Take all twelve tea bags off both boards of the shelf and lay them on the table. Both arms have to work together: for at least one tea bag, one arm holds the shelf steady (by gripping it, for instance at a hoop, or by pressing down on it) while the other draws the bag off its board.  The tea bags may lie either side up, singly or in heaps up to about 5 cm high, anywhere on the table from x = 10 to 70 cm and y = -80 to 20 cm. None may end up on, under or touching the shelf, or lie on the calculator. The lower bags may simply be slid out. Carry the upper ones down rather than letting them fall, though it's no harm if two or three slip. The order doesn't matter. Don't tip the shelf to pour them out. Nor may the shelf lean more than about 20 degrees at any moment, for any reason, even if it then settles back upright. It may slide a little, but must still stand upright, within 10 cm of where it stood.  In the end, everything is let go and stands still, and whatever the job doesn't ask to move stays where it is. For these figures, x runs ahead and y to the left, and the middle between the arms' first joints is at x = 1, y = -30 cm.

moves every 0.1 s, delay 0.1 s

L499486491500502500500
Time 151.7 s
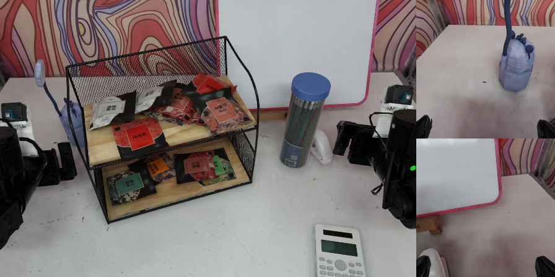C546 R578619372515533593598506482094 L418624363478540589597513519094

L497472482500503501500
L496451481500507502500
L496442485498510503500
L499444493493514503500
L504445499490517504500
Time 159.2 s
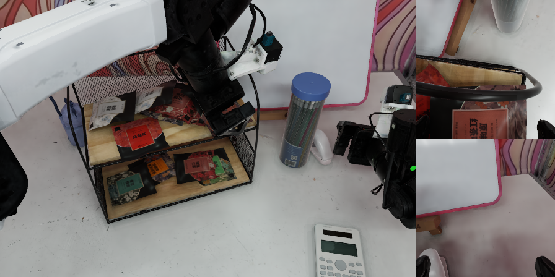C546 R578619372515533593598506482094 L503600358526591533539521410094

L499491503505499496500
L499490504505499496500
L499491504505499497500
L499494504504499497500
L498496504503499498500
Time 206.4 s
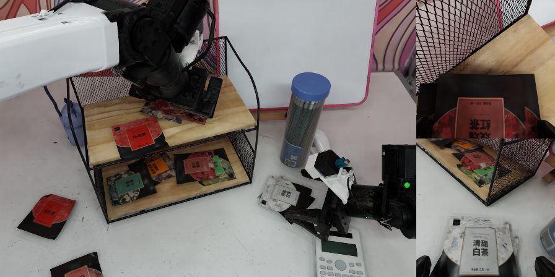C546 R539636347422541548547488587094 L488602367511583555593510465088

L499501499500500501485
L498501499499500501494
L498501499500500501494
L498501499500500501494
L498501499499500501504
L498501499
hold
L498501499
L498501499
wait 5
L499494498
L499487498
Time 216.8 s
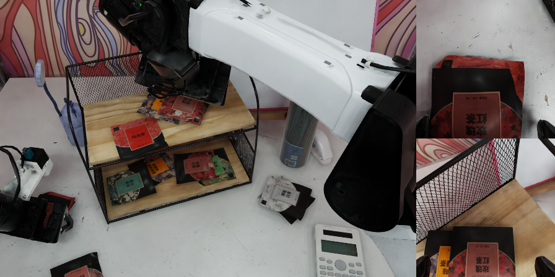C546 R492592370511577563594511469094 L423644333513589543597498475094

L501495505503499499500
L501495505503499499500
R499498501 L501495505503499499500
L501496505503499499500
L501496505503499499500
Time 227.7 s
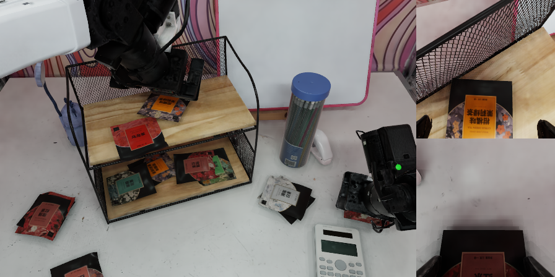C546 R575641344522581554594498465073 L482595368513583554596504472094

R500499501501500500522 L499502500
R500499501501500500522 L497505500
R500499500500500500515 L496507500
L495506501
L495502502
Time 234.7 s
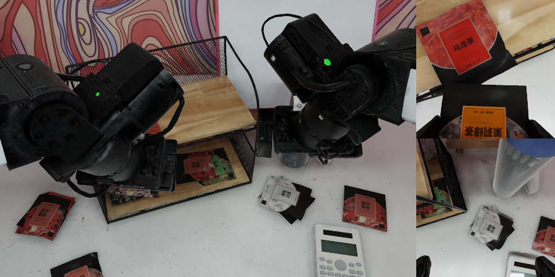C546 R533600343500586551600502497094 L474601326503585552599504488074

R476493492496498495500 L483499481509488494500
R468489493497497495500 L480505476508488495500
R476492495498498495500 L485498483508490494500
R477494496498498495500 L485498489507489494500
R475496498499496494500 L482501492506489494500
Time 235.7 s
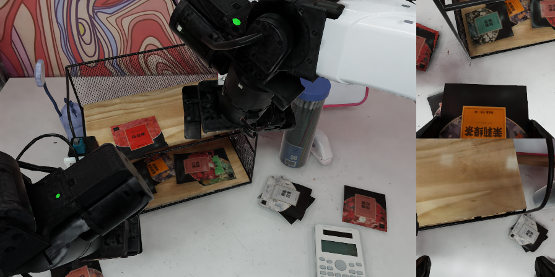C546 R508589343493586551599502511094 L462613311495585553600502506074

R470501500500494494500 L486506499505493495500
R472504500499493493500 L487508501505493494500
R471504502499493493500 L487510503505493494500
R463502505500492494500 L483516502504492494500
R459507504500492494500 L484521501503493494500
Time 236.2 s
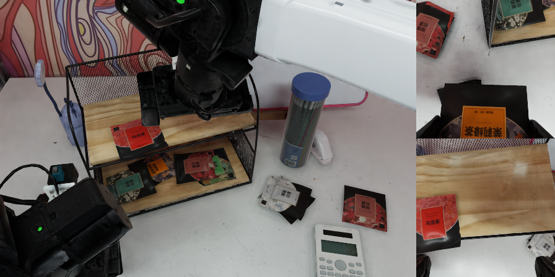C546 R491584347487584552598503520094 L453624307491586551599504512074

R461512502499492493500 L487523502503494493500
R466515501498493493500 L491521503503495493500
R476522501498494492500 L498516506504497493500
R484526500497495492500 L504510509506499493500
R489528499497496493500 L506507510506500494500
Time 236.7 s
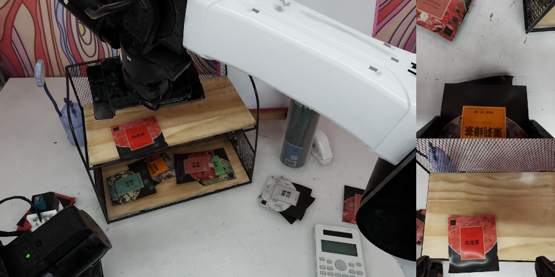C546 R476584350483583553596502528094 L445636305487587547598504520074

R489525499498496494500 L506504510506500495500
R489523499498497496500 L506502510506499495500
R487521499498497497500 L506501509505499495500
R486521499498497497500 L506500509505499496500
R486521499499497497500 L505500509505500496500
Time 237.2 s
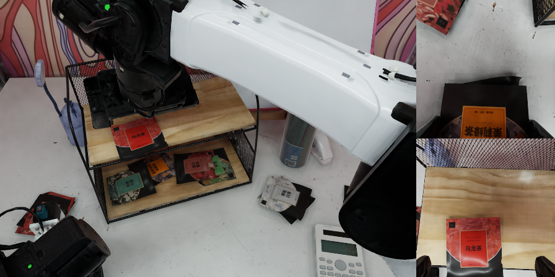C546 R474588351484584552595499530094 L445641305489587547598502521074

R486520499499497497500 L505500509505500496500
R488517499499497497500 L504499508505500496500
R490516499499498497500 L505497508505500496500
R492515498499498497500 L505496506504500497500
R493514497499498498500 L505496506503500497500
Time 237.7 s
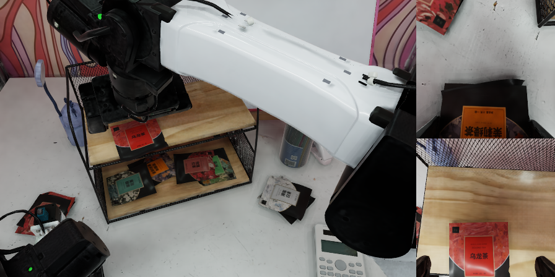C546 R472591352484584552595499531094 L444643306489587548598501521074

R494513497499498498500 L505496505503500497500
R494513497499498497500 L505495505503500497500
R496514496498499497500 L505495505503500497500
R498513497498499497500 L505496504503500497500
R500508499 L503497503
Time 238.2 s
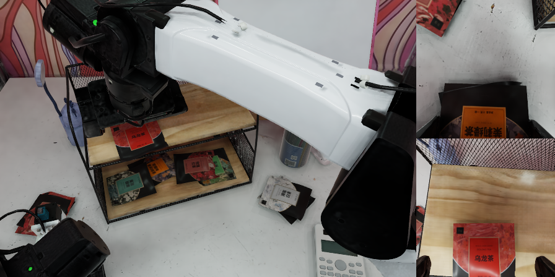C546 R470593352484584551594498533094 L445642306490586549598499521074

R502503500 L501498502
R502501500
R502501500
R502501500
R502501500
R502501500
R502501500
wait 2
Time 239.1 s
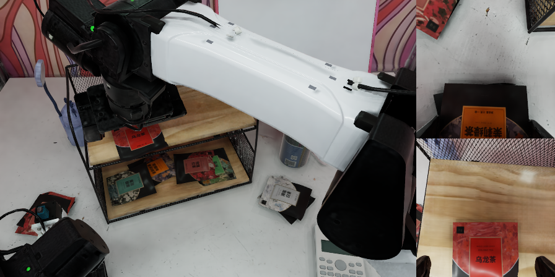C546 R470594351484585551594497533094 L446642307492586551598497521074

hold
hold
R500503501 L499499500500500501521
R501506501 L499499500500500501521
R501508502 L499499500500500501514
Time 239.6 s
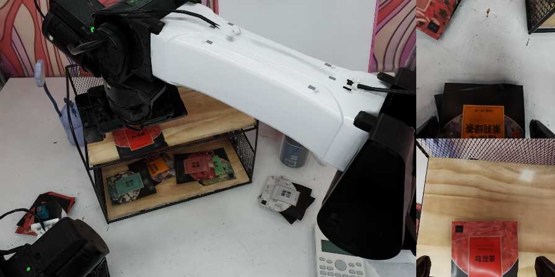C546 R470595351485585550594496533094 L446642307492586551598497521087

R499504503
R496495505503500504500
R495490505504500506500
R496491505503500505500
R498494505503501504500
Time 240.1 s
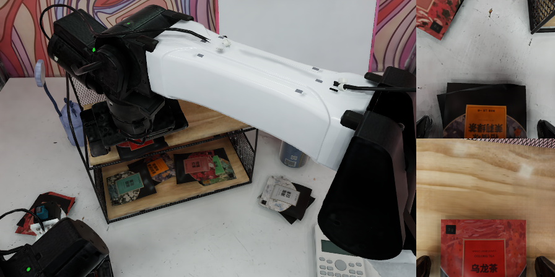C546 R471601351487587548594495534094 L445642307491586551598498521094

R498497504502501503500
R500500500500500500500 L500500500
R500500500
hold
hold
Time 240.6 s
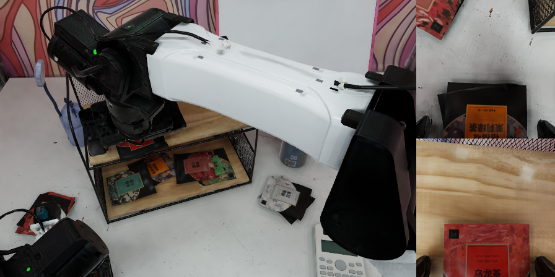C546 R470601351486586549594496534094 L445642307491586551598498521094

R501500500500500500474
R501499500500500500474
R501500500500500500485
R501499501500500500494
R501499501500500500495
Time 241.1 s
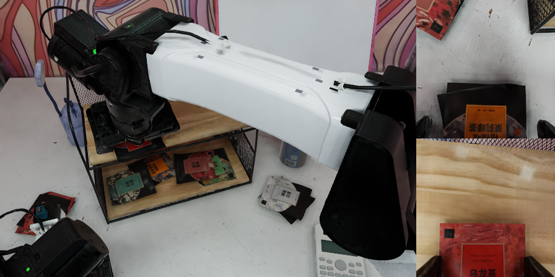C546 R470601351486586549594496534073 L445642307491586551598498521094

R501499501500500500495
R501499501500500500505
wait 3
R501493499 L500490498
R501486498 L500480496
R501476496 L500461496500501501500
R500468495 L500449496501503501500
R509471488500502501500 L494453503503509503500
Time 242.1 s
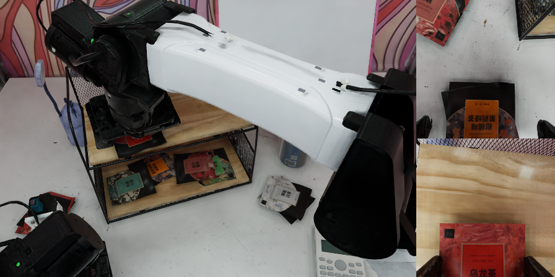C546 R470597351486586549594496534072 L447634307494585553598495520094

R518478480499503500500 L487465509505515506500
R528494472498504498500 L483477513507521508500
R531493470499506501500 L489479516508526508500
R528489470502506505500 L499476517509529506500
R522488474505507509500 L506474519510531504500
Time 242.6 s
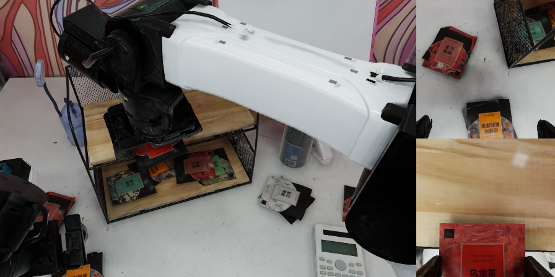C546 R481598342495591542594490533072 L440619313499577563600496507094

R514490482506506509500 L512478516508527502500
R513496483505507508500 L517472517509527500500
R514500483505507508500 L521466519511527498500
R518504480504507507500 L521463522512525497500
R520503478504507507500 L518464518512524497500
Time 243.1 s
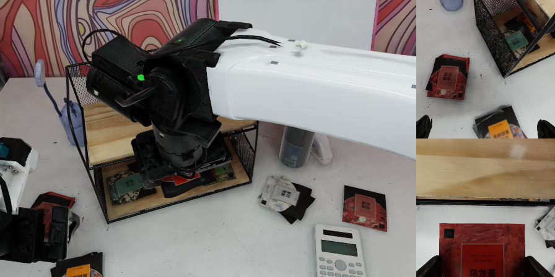C546 R492603332498591541596490528072 L439613317511573567598502482094

R519502479505507508500 L518466513512525496500
R520505478504507508500 L516465510512524496500
R514501484505506508500 L516469508511521496500
R513504486505505508500 L516468505511521495500
R515508487505504508500 L514469502511522494500
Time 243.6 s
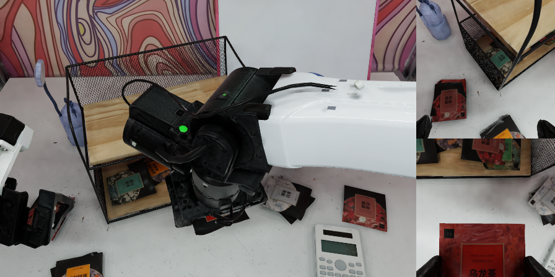C546 R502609322500592539597490523072 L439606321523567570594503466094

R521514483504504507500 L512467501511522494500
R513507489505503507500 L514473499509520495500
R512506490506502508500 L519476501509522494500
R513509490508502508500 L520479503509522494500
R522516486508501507500 L519477507509522493500
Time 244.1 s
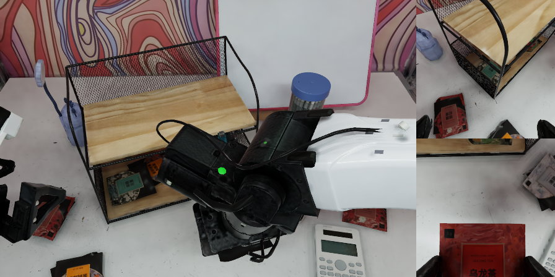C546 R511617315500592539597491521072 L439599322538560570586504450094

R514509491507501507500 L518478505509519494500
R510510496509500508500 L523485512509515495500
R509515498510500509500 L527493518509512495500
R515522496510499508500 L529498524508509495500
R509514498509499507500 L521502521505505496500
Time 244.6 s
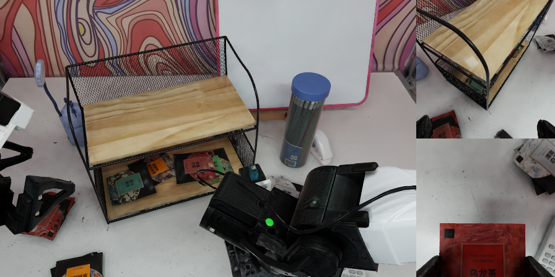C546 R522627309499591542597491522072 L445597325551556565577504436094

R499510503509499508500 L515499520505502496500
R493509505509499508500 L511496518506501497500
R495512504507499507500 L511496515505501496500
R496511504506499506500 L511498512504501497500
R494508505506499506500 L510497510504501497500
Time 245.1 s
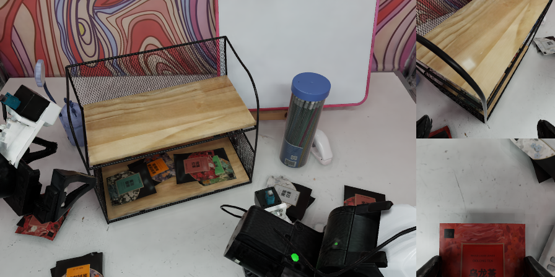C546 R526635308496589546597493523072 L449601330553555564576503435094

R495507504506500505500 L509497509503501497500
R496507504505500504500 L508497508503501496500
R497506504505500504500 L508498507502502496500
R497506503505500504500 L509498506502502497500
R498506503505500504500 L509498506502502497500
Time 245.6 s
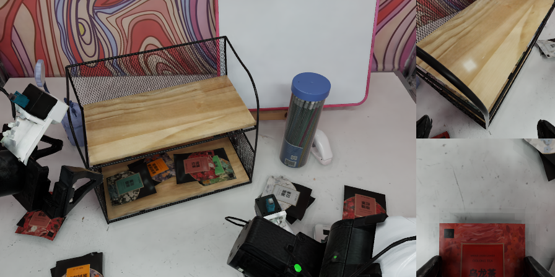C546 R526639308494588547597494524072 L450602333553554565576504436094

R498504503505500503500 L509497505503502497500
R497501503505500503500 L507497504503502497500
R496498503504500503500 L507496503502502497500
R496497503504500503500 L506496503502502497500
R497498502504500502500 L506496502502503496500
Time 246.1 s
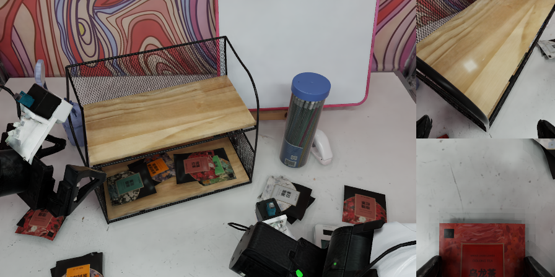C546 R526641308493588548597495524072 L451602333552554566577504436094

R497498502504500502500 L506495502502503496500
R498498502503500502500 L506496501502503497500
R500498502 L505497500501502497500
R500498502 L504498500
R499498501 L503500499
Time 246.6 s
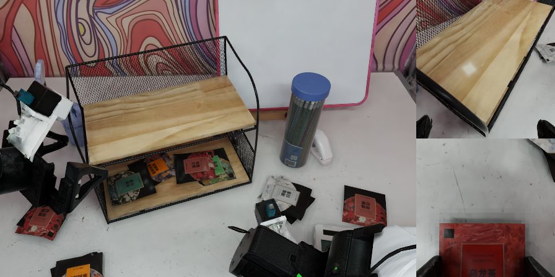C546 R525641309492586550597495525072 L452601334554552566576504435094

R499497501
R499498500
hold
hold
hold
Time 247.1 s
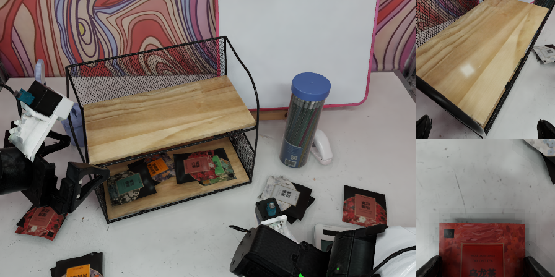C546 R525640309491586551597496524072 L453601334556551566575503434094

hold
R500500500500500500522 L499500500500500501460
R501500500500500500522 L499500500500500501460
R501491498500500500515 L499500500500500501460
R501484497 L499500500500500501460
R502480496 L499500500500500501460
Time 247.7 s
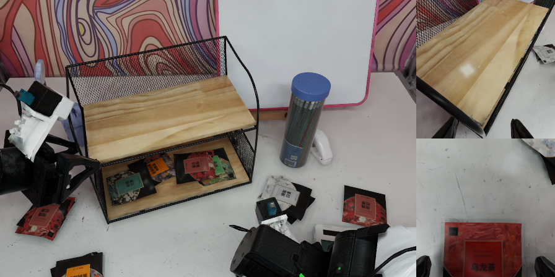C546 R525639309491586551597496525094 L453601334556551566575503434037

R500480497 L499500500500500501474
R500482498 L499500500500500500491
R501486498
R501487498
R500487498
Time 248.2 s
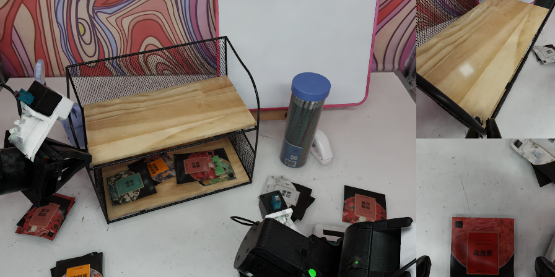C546 R525634308490585551597496525094 L453601334556551566575502434004

R499486499
R499486499
R499489500
R498492500
R498494501
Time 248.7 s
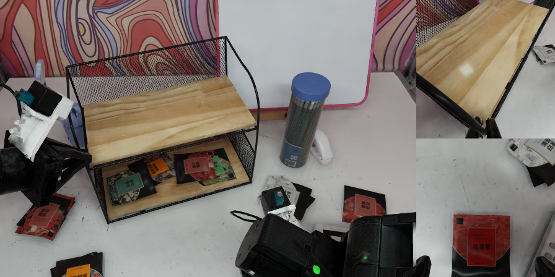C546 R526631307491586551597495525094 L453601334556551566575502434004

R497495501
R496494501
R496494501
R496495501
R499498501
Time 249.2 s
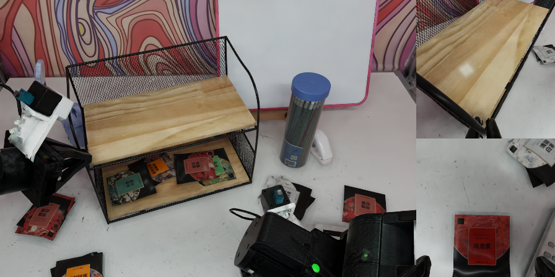C546 R525630307491586551597496525094 L453601334556551566575502434004

hold
hold
hold
hold
R498487505503496497460
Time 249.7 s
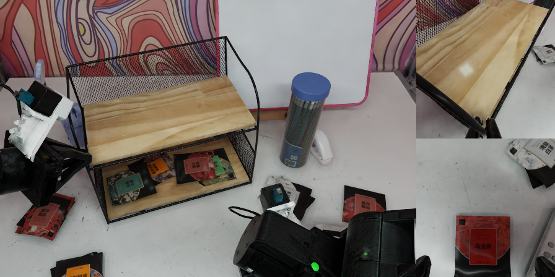C546 R525629307491586551597496525094 L453601334556551566575502434004

R496472511507491494460
R494469517511486491476
R494474520514483488500
R497484520515482485500
R496488522515481484500
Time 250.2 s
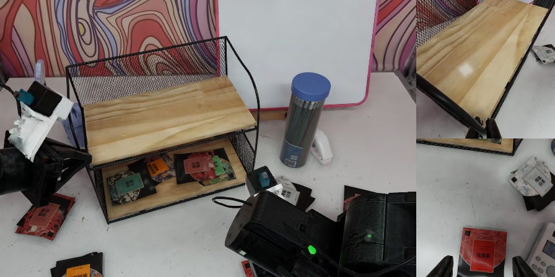C546 R522621311490581558593487535053 L453601334556551565575502434004

R490487525516481484500
R485486527516481485500
R482485529517482485500
R481485530517482485500
R479486530517483485500
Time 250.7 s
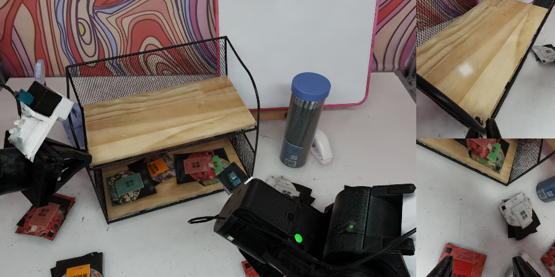C546 R520617320492573568578462550053 L453601334556551565575502434004

R477488531517483484500
R475489531517483485500
R474491532517483485500
R473492531517483485500
R471493531518483486500
